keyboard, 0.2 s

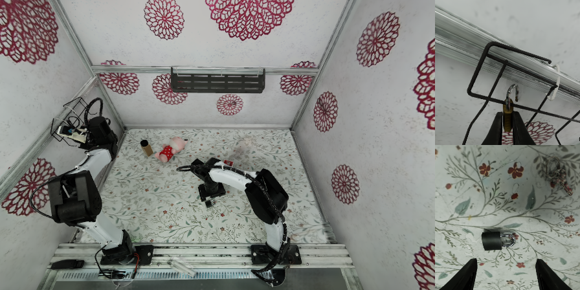R -19 815 368, 1 100 -1, 95 -1 30, 65. L -614 567 525, -99 4 16, 12 -46 88, 11. Camera 878, 1 76 65, 100 -1 0

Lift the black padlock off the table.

L> f3 w3 k3 j1 x11
